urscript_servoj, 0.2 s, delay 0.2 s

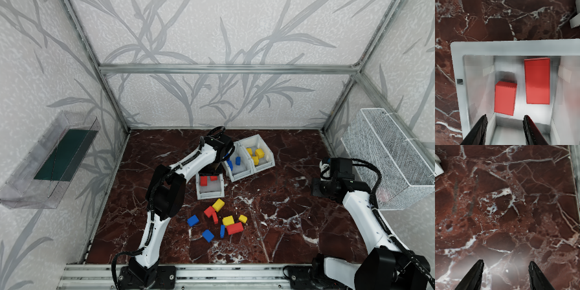R joints -10 70 50 -41 -1 0, 294 -355 136, 47 -8 -88, -17 -99 0, 51. L joints -33 128 110 -69 -17 -39, 397 105 81, 19 23 -96, 13 -97 -21, 39. Camera -106 58 904, 63 0 -78, 0 -100 0
servoj([-0.1804, 1.2207, 0.8760, -0.7109, -0.0094, 0.0023]) # right
rq_move(115) # right
servoj([-0.5800, 2.2293, 1.9159, -1.1994, -0.2954, -0.6844]) # left
rq_move(147) # left

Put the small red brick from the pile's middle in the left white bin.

rq_move(117) # right
servoj([-0.6746, 1.8077, 1.5407, -1.0585, -0.2330, -0.8532]) # left
rq_move(148) # left
